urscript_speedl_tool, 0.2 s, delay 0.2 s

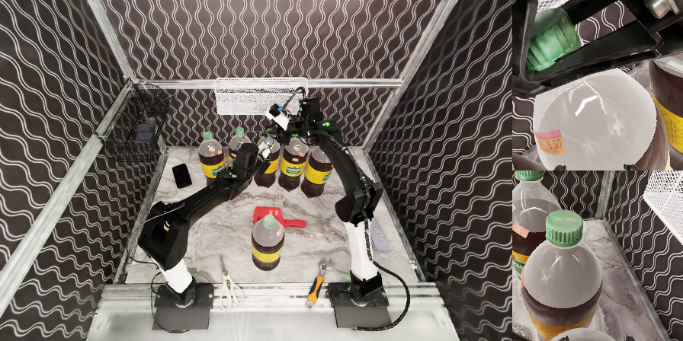R 46 549 631, -84 41 35, 31 -16 94, 32. L 30 612 580, 39 33 86, 80 35 -49, 34. Camera 884, 0 78 62, 100 0 0

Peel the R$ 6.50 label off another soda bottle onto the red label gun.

speedl(in_tool([0.000, 0.003, -0.004, 0.00, 0.00, 0.00]), a=5) # right
rq_move(175) # right
speedl(in_tool([0.001, 0.001, 0.001, 0.00, 0.00, 0.00]), a=5) # left
rq_move(162) # left
